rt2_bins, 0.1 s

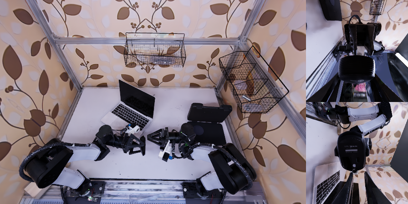R 197 -33 204, -2 100 3, 2 -3 100, 22. L 154 6 191, -21 -98 -1, 2 -2 100, 57. Camera -130 -58 888, 63 2 -77, 1 -100 -1

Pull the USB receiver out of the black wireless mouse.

0 128 129 128 128 128 128 194 128 128 128 128 128 128 210
